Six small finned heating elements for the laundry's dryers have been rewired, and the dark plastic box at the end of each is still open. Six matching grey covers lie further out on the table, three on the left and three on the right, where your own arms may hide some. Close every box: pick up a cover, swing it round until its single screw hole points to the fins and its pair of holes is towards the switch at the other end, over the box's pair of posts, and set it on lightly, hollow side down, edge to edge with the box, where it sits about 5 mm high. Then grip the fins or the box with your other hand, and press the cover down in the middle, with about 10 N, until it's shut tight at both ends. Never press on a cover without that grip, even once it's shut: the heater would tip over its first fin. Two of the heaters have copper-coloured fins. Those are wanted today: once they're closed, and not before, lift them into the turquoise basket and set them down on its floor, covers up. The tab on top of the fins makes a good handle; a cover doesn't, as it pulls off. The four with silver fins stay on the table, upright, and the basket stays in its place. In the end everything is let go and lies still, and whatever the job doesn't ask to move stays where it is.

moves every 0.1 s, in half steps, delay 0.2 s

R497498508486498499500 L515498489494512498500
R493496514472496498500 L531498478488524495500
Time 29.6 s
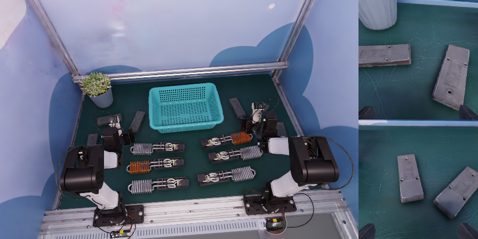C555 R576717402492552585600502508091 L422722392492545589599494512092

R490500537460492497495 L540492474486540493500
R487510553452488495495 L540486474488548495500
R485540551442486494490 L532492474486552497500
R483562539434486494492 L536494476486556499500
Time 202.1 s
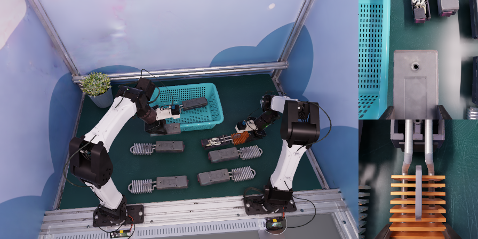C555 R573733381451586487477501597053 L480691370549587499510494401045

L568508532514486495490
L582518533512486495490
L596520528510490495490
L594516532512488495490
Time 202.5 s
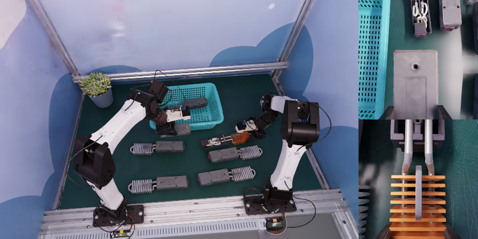C555 R573733381451586487477501597053 L492694370549587502513495401045

L592508536512486493490
L598496540517486491490
L604486543519486489490
L604484543519486489490
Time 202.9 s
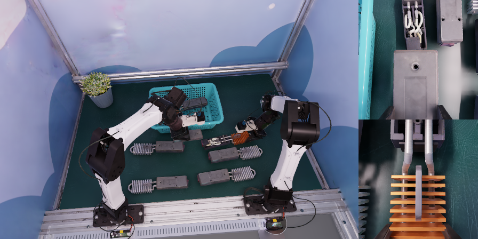C555 R573733381451586487477501597053 L505702369547588499515491402045

L604486543517486489490
L604486543517486489490
L605488543517486487490
L580480537517488487490
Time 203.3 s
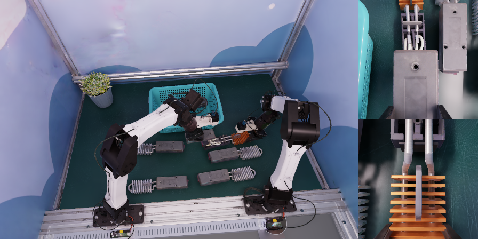C555 R573733381451586487477501597053 L519706370546589502518492402045

L570490535515490487490
L562496534515492487490
L564502536515494487490
L564502530515496487490
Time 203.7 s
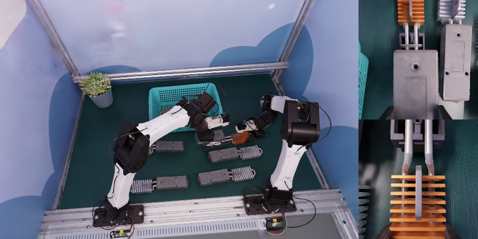C555 R573733381451586487477501597053 L529710372546589503522492403045

L552488529515496487490
L542482529517496485490
L534480530517496485490
L532484530517498487490
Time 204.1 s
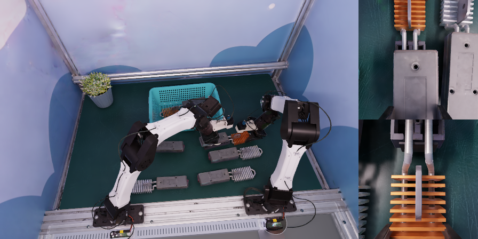C555 R573733381451586487477501597053 L534716372545589502523491403045

L527492524515498489490
L525500522513498491490
L523502519513498491490
L525502520513500491490
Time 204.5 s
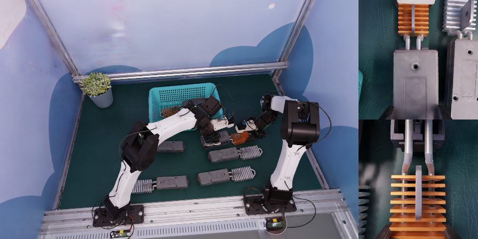C555 R573733381451586487477501597053 L535716373547588504524492403045

L523498517513500491490
L523492519513500491490
L523486517513500491490
L523484517513500491490
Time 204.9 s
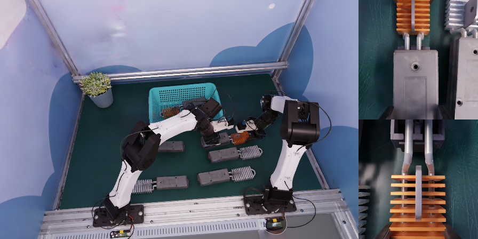C555 R573733381451586487477501597053 L535719373547588504524492403045

L523484517513500491490
L521484517513500491490
L519486515510500493490
L513488513508498495490
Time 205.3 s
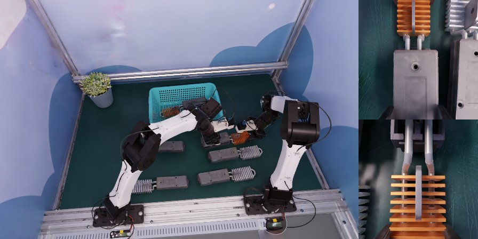C555 R573733381451586487477501597053 L536719374548588505524493403045

L507490510506498496490
L504492506
L502494502
hold
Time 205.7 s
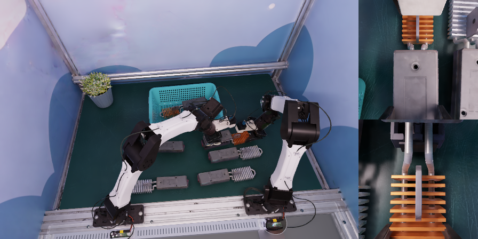C555 R573733381451586487477501597053 L538718376550586509524496403045

hold
L498496498
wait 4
L500496500
L500496500
L500496500
L500496500
L500496500
L500496500
hold
L500496500
L500502498502502498490
L500506498
L500512496
L504506500
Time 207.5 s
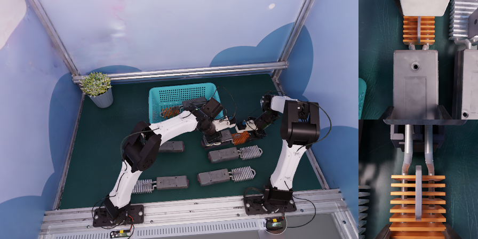C555 R573733381451586487477501597053 L538719376550586509524496403045

L506498502504502496490
L508492503504502494490
L508492503504502496490
L506492502504502496490
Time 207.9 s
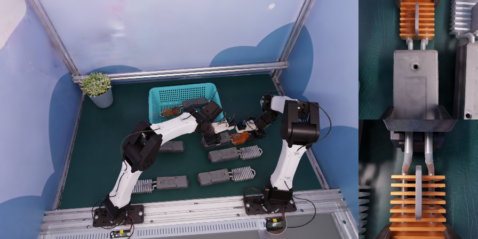C555 R573733381451586487477501597053 L537721375549587509524496403045

L506490502504502496490
L506490502504502496490
L506490502
L504490502
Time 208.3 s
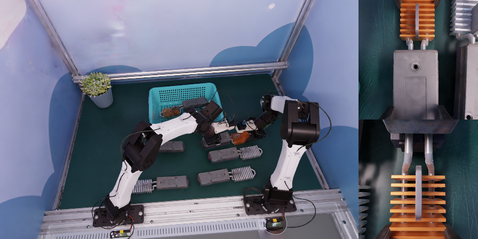C555 R573733381451586487477501597053 L538722375549586509524496403045

L502492500
L500496500
L500498500
hold
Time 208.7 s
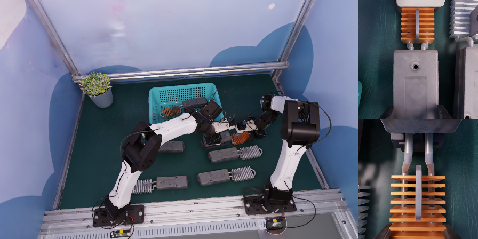C555 R573733381451586487477501597053 L538720375551586510524497403045

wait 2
L500508500
L498516500498500502490
L498518498
L498524498496500504490
L498528498496500506490
L498528498496500506490
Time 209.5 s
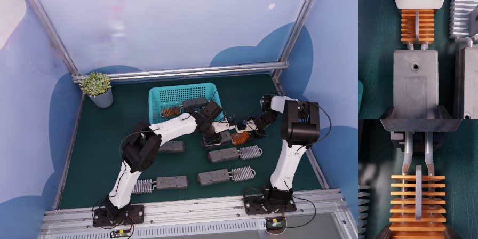C555 R573733381451586487477501597053 L538720375551586510523498403045

L498528498496500506490
L498526498496500506490
L498528498496500506490
L498526500496500506490
L498526500496500506490
L498524500
L498512500
L502506500
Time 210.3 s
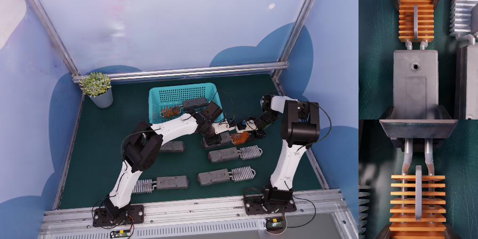C555 R573733381451586487476501597053 L538723375549586509523497403045

L502506500
L502506500
L500506500
L500506500
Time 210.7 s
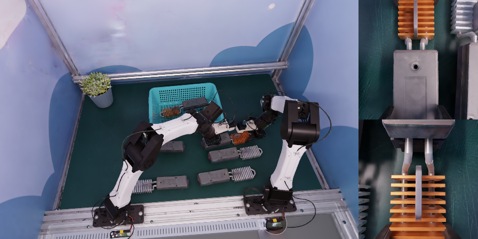C555 R573733381452587487476501597053 L538723375549587509523497403045

L500506500
L500506500
L500506500
L500504500
L500504500
L500504500
L500508500
L500512500500500498490
L492526496498500502490
L487538489494500508490
L479546485491498511490
L473554480489498515490
L471560478487498517490
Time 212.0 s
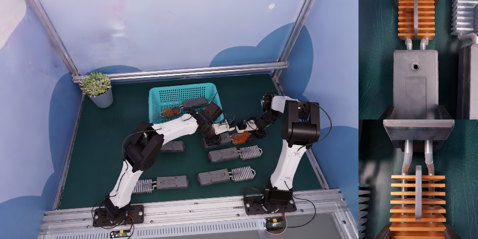C555 R573733381452587487477501597053 L538724375550586509523497403045

L471560478487498517490
L467564476487498519490
L466570474485498519490
L464574474485498521490
L460578471483498523490
L460578469483498523490
L458578469483498523490
L458578469483498523490
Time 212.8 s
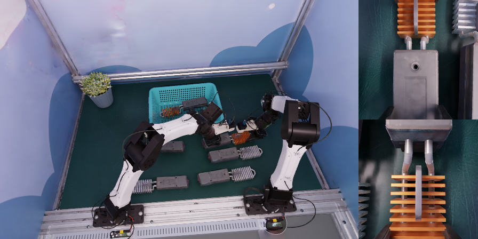C555 R573733381452587488477501597053 L538725375549587509523497403045

L460578469483498523490
L458578467482498525490
L458576469482498525490
L458576469482498525490
L460576469482498525490
L458576469482498525490
L458576469483498523490
L471558478487498517490
L483538485493500510490
L492522494496500506490
L500506498500500500490
L500506498500500500515
L500506498500500502516
L500506498500500502513
R506502502 L496494496
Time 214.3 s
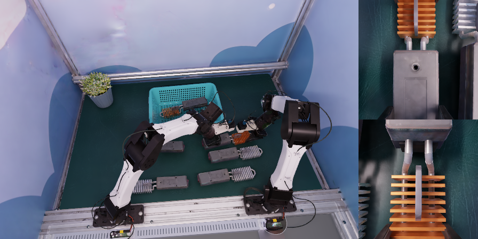C555 R573733381452587487477501597053 L538726375549587508523496403053

R510502505 L498480498
R510502503 L498478500
R506498500500502498523 L488456493500498500500
R506496496498502498523 L479434487500498504500
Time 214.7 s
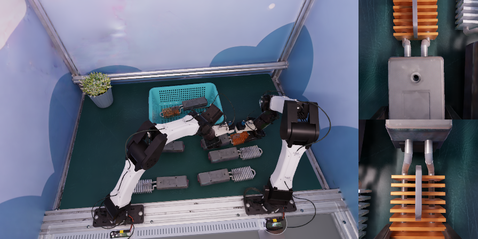C555 R572733380451586487476501597053 L538729375548587507522496403059

R506478494496500498518 L457406483500484504500
R514462493497498492500 L441376484502474502500
R514456499499498488500 L423386487504466498500
R512456501503498486500 L405420486500464500500
